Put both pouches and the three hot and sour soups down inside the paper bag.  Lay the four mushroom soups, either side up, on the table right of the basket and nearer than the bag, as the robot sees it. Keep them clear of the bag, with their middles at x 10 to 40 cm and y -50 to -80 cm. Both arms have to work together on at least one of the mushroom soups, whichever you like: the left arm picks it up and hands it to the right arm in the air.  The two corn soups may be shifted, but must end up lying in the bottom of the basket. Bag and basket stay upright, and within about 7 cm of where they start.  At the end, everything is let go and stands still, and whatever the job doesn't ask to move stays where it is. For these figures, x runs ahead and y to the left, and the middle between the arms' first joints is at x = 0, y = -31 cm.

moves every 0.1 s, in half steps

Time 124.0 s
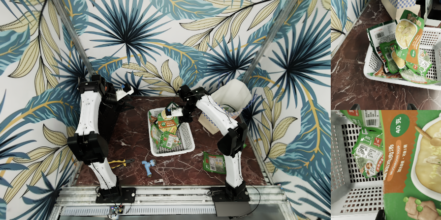C552 R526671363474597500493498600005 L458642374575559530532506406049

R505498506
hold
hold
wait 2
R524490491498514504496
R550480483495526510496
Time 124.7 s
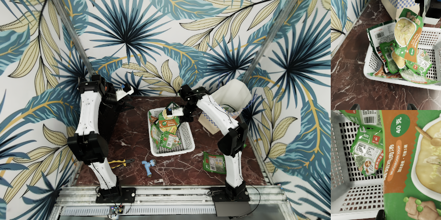C552 R528671363475597500497499600005 L458642374575559530532506406049

R554476479495528510496
R557456476500534517496
R555452470502538520496
R539468471501530518496
R543472470499534520496
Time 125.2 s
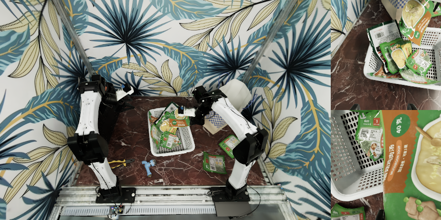C552 R542666357472596504519502598005 L458642374575559530532506406049

R548478469499538520496
R536486474498530516496
R539482471500534517496
R541484467501538518496
R554494452498546518496
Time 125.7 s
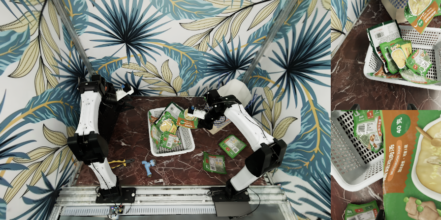C552 R553666351468594508542506591005 L458642374575559530532506406049

R561492451500550517496
R557494452502550517496
R552502451501550518496
R548512449500552517496
R545516449500552517496
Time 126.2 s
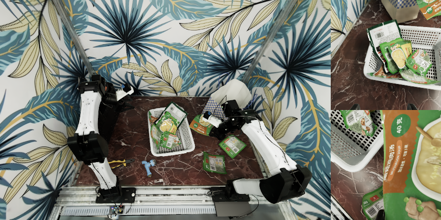C552 R566667339467593518569511571005 L458642374575559530532506406049

R537524451498550518496
R531530454498550518496
R515544464495550521496
R504554472495548524496
R489568491492544529496
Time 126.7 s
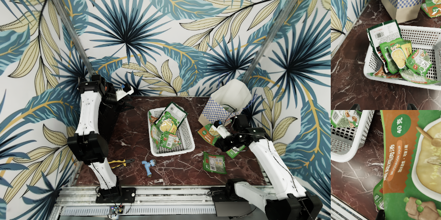C552 R572675328467591523587521545005 L458642374575559530532506406049

R477576508493542534496
R474554519499530528496
R472552532502526528496
R471552542505522531496
R469566540502520534496
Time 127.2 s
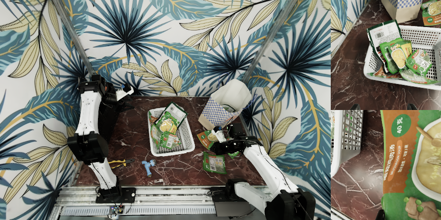C552 R570690328458588523590536524005 L458642374575559530532506406049

R475576538500520535496
R479574542505518534496
R482556542509514530496
R486550538511512529496
R489546535513510529496
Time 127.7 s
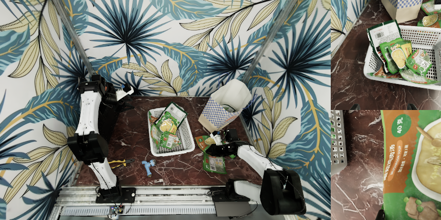C552 R568706332448582524585551510005 L458642374575559530532506406049

R494530525514506523519
R492512518514502515520
R500502497508500509532
R506496489508498506518
R518488472507498504509
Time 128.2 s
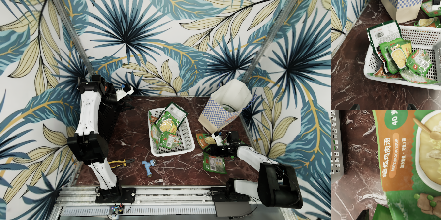C552 R570708334445578529583556508039 L458642374575559530532506406049

R520484460507494504500
R514486457504492504500
R508470451500490506500
R509452448497490506500
R504456460500490506500
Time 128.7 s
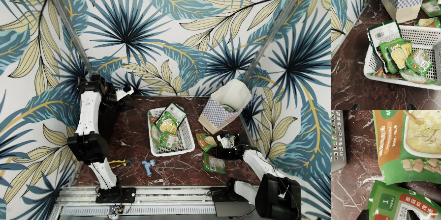C552 R575702329445577531583556508039 L458642374575559530532506406049

R496468476503490506500
R488492478500490506500
R488498484500492506500
R490496493503494503500
R490496495504496504500
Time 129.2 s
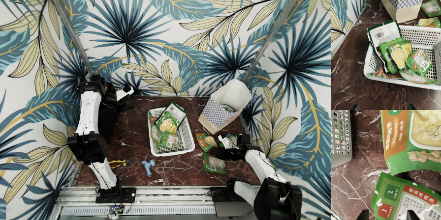C552 R575700327443577529582557510039 L458642374575559530532506406049

R493496498504496504500
R494498497
R497502497
R499504496
R500504497
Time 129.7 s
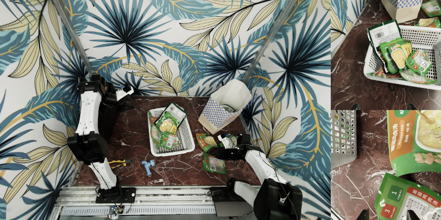C552 R574699327441575530581558513039 L458642374575559530532506406049

R500504497
hold
hold
hold
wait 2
R497472500502496482500
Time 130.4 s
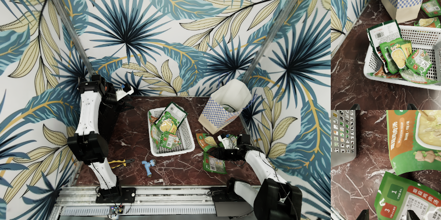C552 R574699326442576529581558512040 L458642374575559530532506406050

R492444500504490466500
R464414512507484458500
R447404525506484453500
R440428527501494460500
R447450525498504466500
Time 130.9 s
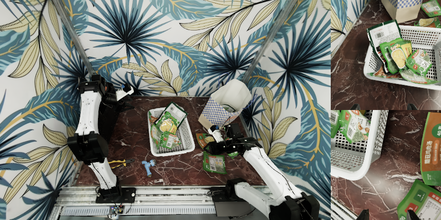C552 R561683328452584525586539533040 L458642374575559530532506406050

R454464527501510472500
R472472526503512477500
R464470532509510480500
R452468531509510480500
R433464534512504481500
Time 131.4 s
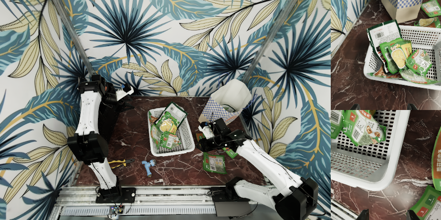C552 R550678329462589523589529536040 L458642374575559530532506406050

R448468533512506486500
R450474531513508485500
R443476530515508483500
R421472530516504482500
R441476528516506488500
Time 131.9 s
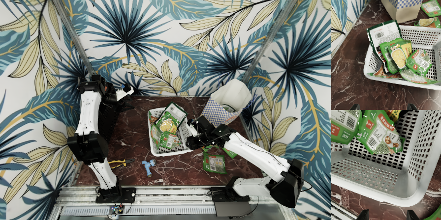C552 R535675331468592525589520541040 L458642374575559530532506406050

R444478528517508486500
R438480525519508485500
R417476526520506484500
R436482525517506486500
R443482524519508488500
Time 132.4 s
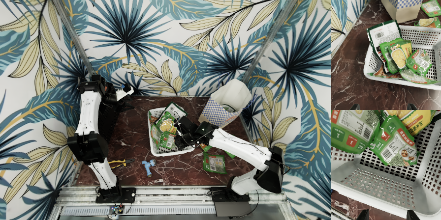C552 R521673332474592529589511544040 L458642374575559530532506406050

R440480521520508486500
R420478518522504485500
R436484517520506486500
R440488515520506484500
R439486517522506482500
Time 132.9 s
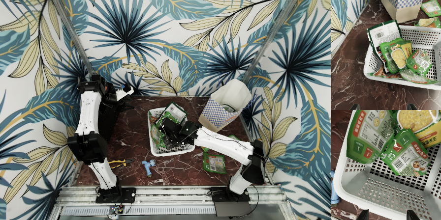C552 R507672333480592535589502546040 L458642374575559530532506406050

R422482516525506482500
R440490512522506485500
R453498511522506479500
R466500513525508477500
R460498516525506477500
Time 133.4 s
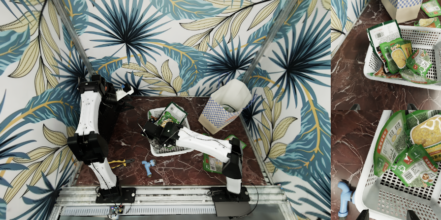C552 R493671333487590542588490547040 L458642374575559530532506406050

R467504512523506478500
R477502511522506479500
R488500511520506484500
R497502514519506482500
R500506517519506479500
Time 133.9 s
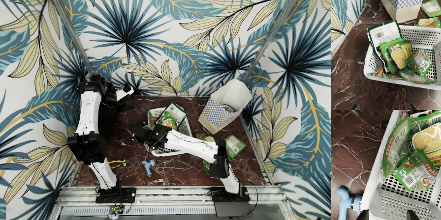C552 R488672333495588547586480547040 L458642374575559530532506406050

R499510520520506478500
R500514517520506475500
R502514514520506475500
R504508513519504479500
R505502511517504484500
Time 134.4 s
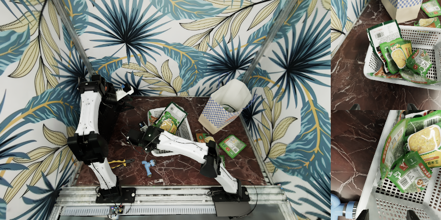C552 R488676335505586550584469545040 L458642374575559530532506406050

R507496510514504489500
R501494510516504493500
R500496508514502495500
R500496508514502495500
R498498507511502495500
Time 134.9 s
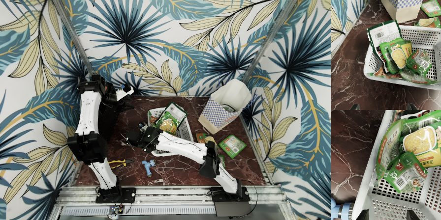C552 R488675335507584553583466543040 L458642374575559530532506406050

R500500508507502496500
R501500507506502497500
R501496504
R501496501
hold
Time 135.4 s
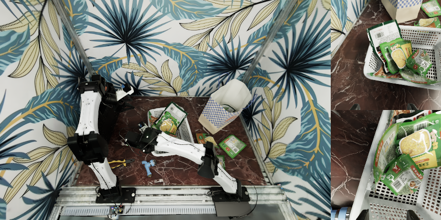C552 R488675336509582556583463541040 L458642374575559530532506406050

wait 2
R503524511492496494500
R505546523483494488500
R506562533483494488500
R507570537486496491500
R508568534489496497500
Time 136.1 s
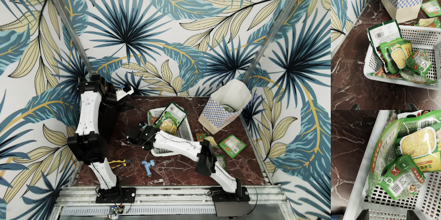C552 R490683341515584553581459543040 L458642374575559530532506406050

R502566531492496500500
R498548524493496504500
R508542514490496498500
R505524509493498501461
R496510504494496505461
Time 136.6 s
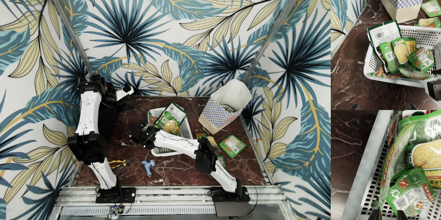C552 R490690344515584552580459544011 L458642374575559530532506406050

R510478502493498504482
R525448501494498503500
R534412501494496505500
R538382502497494508500
R531348504498490518498
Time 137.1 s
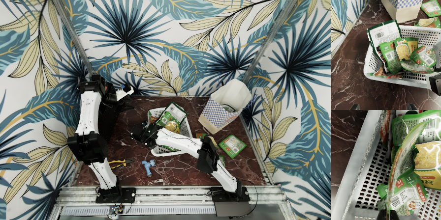C552 R493683345515585551579459546003 L458642374575559530532506406050

R523332501498484527498
R517374498498484521498
R514422495495488513498
R512468492494492505498
R506488495494494503498
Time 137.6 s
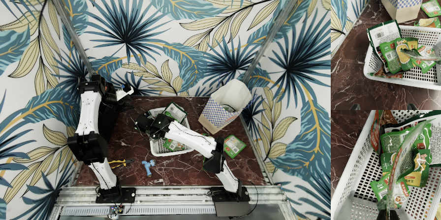C552 R495666345505585552580465550003 L458642374575559530532506406050

R503490497496496504498
R504490499496496504498
R504488499496498504498
R506488500
R503486500
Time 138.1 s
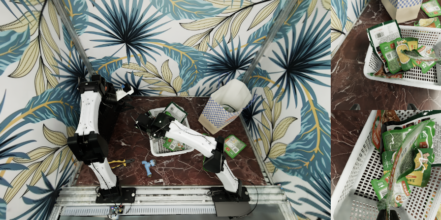C552 R496666345504587550579467552003 L458642374575559530532506406050

R501486499
R500490500
R500494500
hold
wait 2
R527494497502500493498
